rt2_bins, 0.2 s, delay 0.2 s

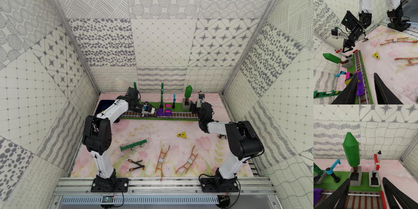R 488 -243 165, 97 0 -23, 1 -100 4, 73. L 350 47 214, -8 -93 -37, -83 27 -49, 35. Camera -135 44 878, 64 0 -76, 0 -100 0

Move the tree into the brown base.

0 138 136 125 127 127 127 49 128 128 128 128 128 128 156
